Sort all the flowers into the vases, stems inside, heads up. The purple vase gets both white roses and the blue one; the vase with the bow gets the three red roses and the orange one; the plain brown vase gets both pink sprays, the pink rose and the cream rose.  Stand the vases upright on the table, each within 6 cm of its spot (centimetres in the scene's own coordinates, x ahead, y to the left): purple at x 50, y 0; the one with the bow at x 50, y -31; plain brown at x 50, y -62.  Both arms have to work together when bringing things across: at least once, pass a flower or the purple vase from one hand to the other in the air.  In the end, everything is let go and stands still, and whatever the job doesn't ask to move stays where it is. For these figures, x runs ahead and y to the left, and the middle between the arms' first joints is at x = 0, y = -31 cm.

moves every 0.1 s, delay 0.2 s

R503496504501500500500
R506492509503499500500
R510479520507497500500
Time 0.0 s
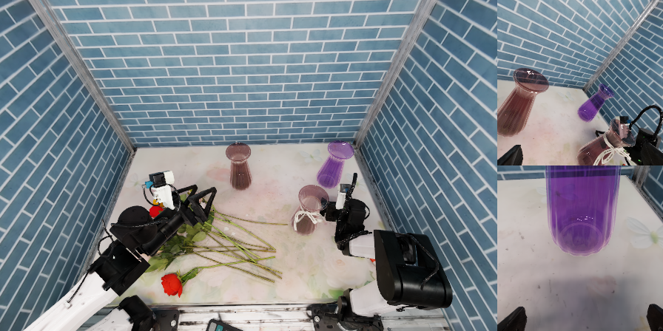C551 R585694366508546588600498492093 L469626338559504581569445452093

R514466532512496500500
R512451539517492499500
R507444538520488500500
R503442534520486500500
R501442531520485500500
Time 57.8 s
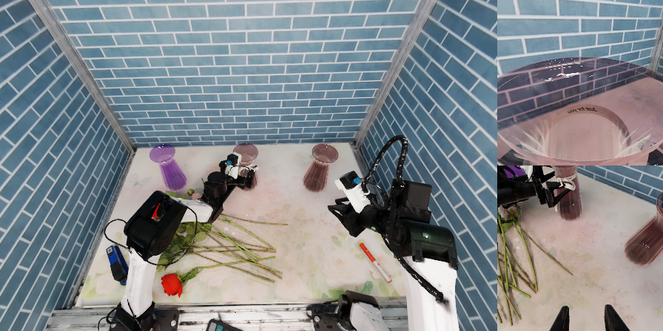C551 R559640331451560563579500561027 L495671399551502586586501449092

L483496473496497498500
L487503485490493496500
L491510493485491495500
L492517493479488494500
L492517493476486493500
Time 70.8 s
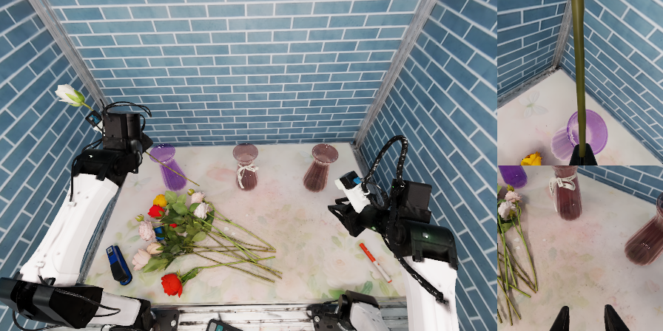C551 R559640331451560563579500561027 L408616374456545578571465561001

L486434515524507507500
L481427516526507508500
R494503502499499499500 L480425518527507510500
R487506504498497498500 L482428520527508512500
R476511508495496496500 L487440521524508512500
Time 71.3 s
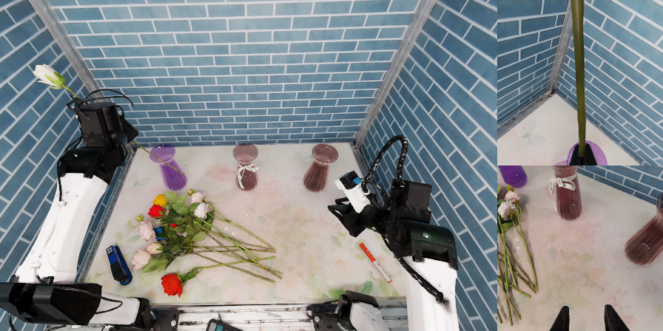C551 R559640331451560563579500562027 L400605379455532583576465554001

R470516512493496495500 L491450521521508511500
R471518514492498494500 L496456518519507510500
R472518516493501493500 L498460515518507509500
R472517517494502493500 L498463513517506508500
R469515518495501493500 L497467512516506508500
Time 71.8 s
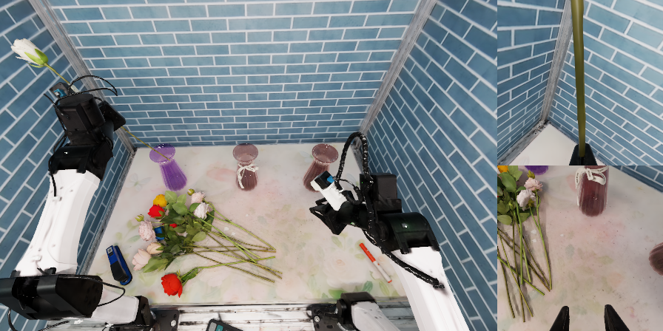C551 R546645332446567551570502572027 L393595385457517589583468546001

R482507515498503495500 L498472510514505507500
R481504516499503495494 L500478510513505506500
R476504515500502495494 L501483511512505506500
R466508516498499494500 L501487512512505507500
R476507513499501496500 L500485510511505506500
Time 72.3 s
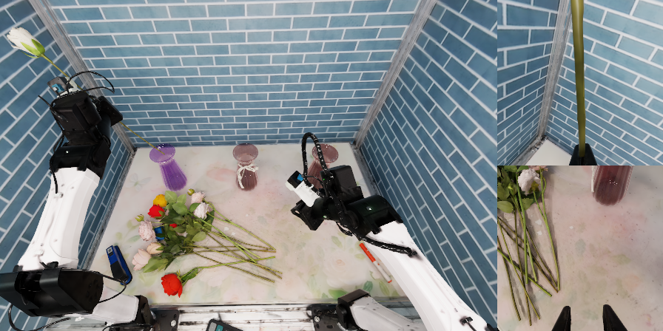C551 R534652335450577541567503575023 L392592388458509590586472542001

R477506514499502496500 L502487509511505506500
R474506513500501495500 L503488508511505506500
R463508513499499495500 L504492508511505506500
R474507512499500496500 L504488506511505505500
R476508512499501496495 L506490507511505506500
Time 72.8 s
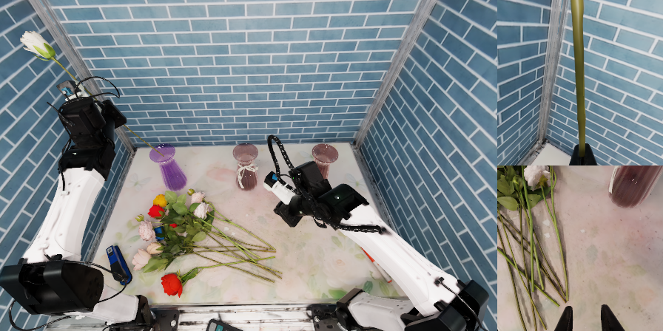C551 R521657337454582534562503578021 L391597391460507591588476540001

R473507512499500495495 L508494508511506507500
R464510512498499494500 L510503510509506508500
R474510508498499496500 L509496508509506506500
R477512506498500495500 L511495508510506506500
R475512506498500495500 L514497509510507507500
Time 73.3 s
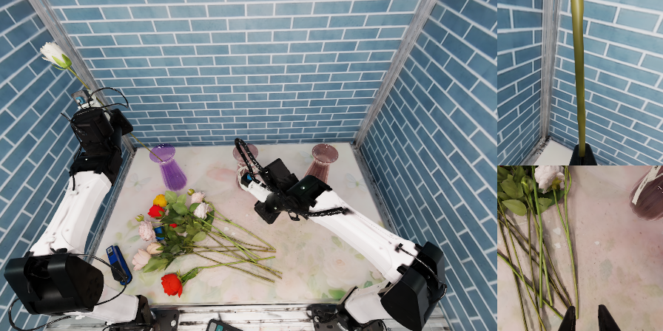C551 R506662340457586527558503581017 L392606394462509592590482539001

R465514508498499494500 L518507511509508508500
R462519506496498493500 L521511513507509508500
R465521505496498492500 L522511513507509508500
R467520505496499492500 L521511513506508508500
R481514503497500493500 L515501508508506507500
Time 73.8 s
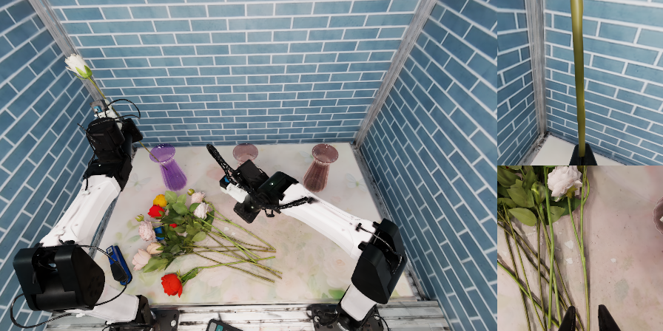C551 R492668342461589522554503584017 L396616397467510594593489534001

R481516502497500493500 L515501508507505507500
R479518501497499492500 L516503509507505508500
R470521502496498492500 L518510511505506508500
R479519500496498493500 L514505509506505506500
R484520498496499492500 L513504508506505506500
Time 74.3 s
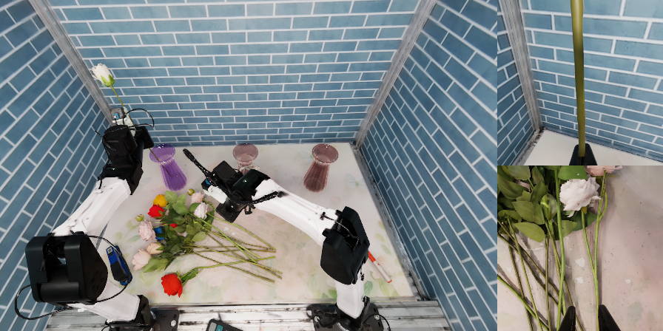C551 R481673343465592518552503585017 L401624400471512595596496529001

R488518498497499493500 L512500508507504506500
R485516500498499494500 L512501508507504506500
R486518497497499493500 L512502508506504506500
R491517497497499493500 L510499507507504504500
R498512499498500494500 L508489505509503503500
